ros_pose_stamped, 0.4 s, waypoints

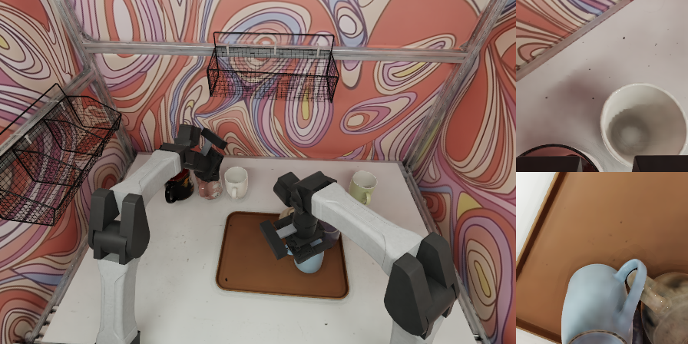R 310 -134 118, 3 0 -100, 87 50 3, 74. L 535 179 102, 53 -46 -72, -67 -75 -1, 6. Camera -85 -11 790, 69 5 -72, 6 -100 -1
right_pose: {position: {x: 0.3099, y: -0.1342, z: 0.1180}, orientation: {x: 0.500, y: 0.866, z: 0.006, w: 0.014}}
right_gripper: {position: 0.0740}
left_pose: {position: {x: 0.5353, y: 0.1788, z: 0.1015}, orientation: {x: 0.865, y: -0.333, z: 0.353, w: 0.127}}
left_gripper: {position: 0.0056}

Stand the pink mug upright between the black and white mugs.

right_pose: {position: {x: 0.3058, y: -0.1343, z: 0.1010}, orientation: {x: 0.500, y: 0.866, z: 0.003, w: -0.002}}
right_gripper: {position: 0.0734}
left_pose: {position: {x: 0.5292, y: 0.1788, z: 0.1005}, orientation: {x: 0.862, y: -0.334, z: 0.361, w: 0.123}}
left_gripper: {position: 0.0000}
